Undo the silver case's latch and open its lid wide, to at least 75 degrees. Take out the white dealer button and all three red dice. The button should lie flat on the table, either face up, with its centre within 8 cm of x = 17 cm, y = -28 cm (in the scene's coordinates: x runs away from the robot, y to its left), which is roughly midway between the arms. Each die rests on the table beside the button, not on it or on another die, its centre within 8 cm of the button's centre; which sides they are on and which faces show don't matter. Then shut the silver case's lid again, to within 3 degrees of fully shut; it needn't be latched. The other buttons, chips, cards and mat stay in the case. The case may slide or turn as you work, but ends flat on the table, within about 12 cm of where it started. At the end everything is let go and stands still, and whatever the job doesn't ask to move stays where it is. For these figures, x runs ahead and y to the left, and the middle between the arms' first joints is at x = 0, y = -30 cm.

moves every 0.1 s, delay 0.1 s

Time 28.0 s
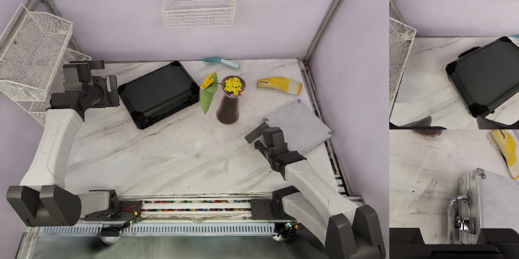C561 R576713342515575564576449542026 L418667373498567574600501502074

R502511503499500500500
R502512501
R502512499
R502513497497500499500
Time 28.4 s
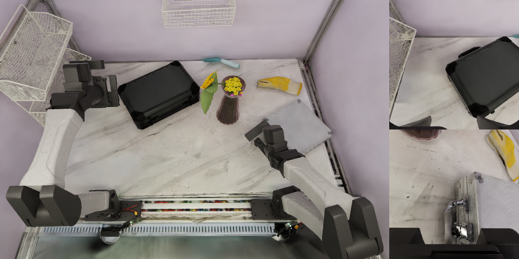C561 R577714345515574565576449540026 L418667373498567574600501502074

R503514496497500499500
R503514495496500499500
R503514493496500499500
R503514491495500499493
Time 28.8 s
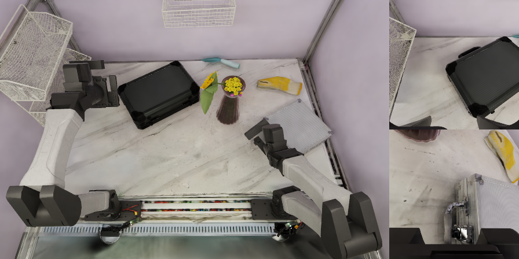C561 R577714347515573566576449540026 L418667373498567574600501502074

R503514489495500499493
R503514489495500500495
R505511490496501499506
R503508492497501499500
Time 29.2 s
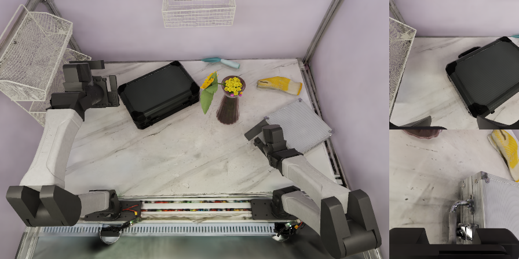C561 R577716346515575565576450541021 L418667373498567574600501502074

R501505495
R500503497
R500502498
hold
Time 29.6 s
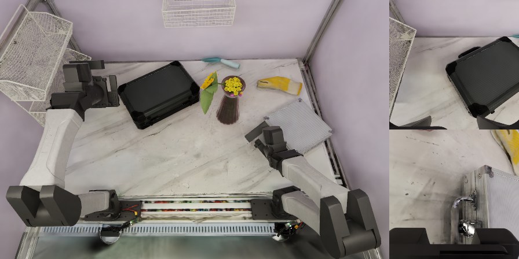C561 R578717345515576563576450541019 L418667373498567574600501502074

R501501499500501500493
R501501499500501500493
R500501498499500500490
R498503497498499501493
R499503497498499501495
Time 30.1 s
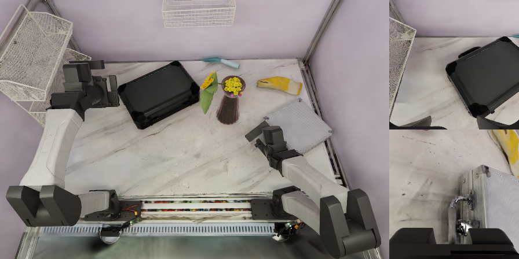C561 R578717345517575564576449540010 L418667373498567574600501502074

R499502497499500501494
R499502497
R499502497
R499502497
R500502497
R500502498
R500502498
R500502498
R499502498
R499502498
R500502498
R500502498
R500502498
R500502498
R500502498
R500502498
R500502498
R500502492496501500490
R501503487494502500491
R498498484493502500491
R495493482492502500491
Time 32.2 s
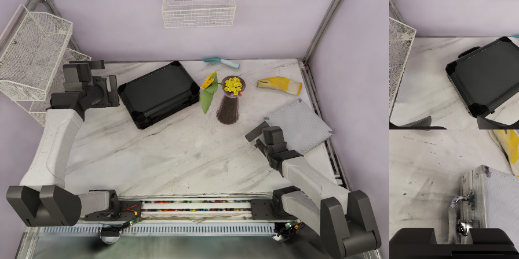C561 R578717344516575564576449540010 L418667373498567574600501502074

R492487480492502500491
R490481482493502501491
R488470487495500502491
R486460495497499503491
